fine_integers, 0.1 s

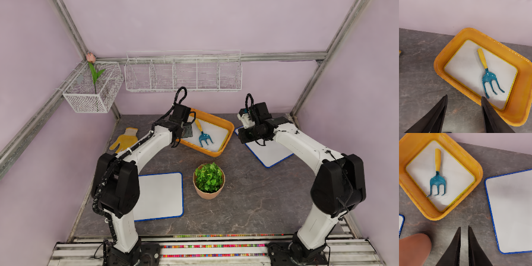R 449 -148 159, 47 26 -84, 32 -94 -11, 11. L 484 135 169, 65 -3 -76, 6 -99 10, 55. Camera -45 56 793, 63 -1 -77, -1 -100 0
44944,-14795,15872,-28123,-4205,-7724,1072,48366,13519,16935,28793,1410,10621,5539

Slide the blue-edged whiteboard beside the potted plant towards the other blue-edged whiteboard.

49718,-16209,15531,-27870,-281,-8805,96,47029,14740,18224,28749,344,10419,5848
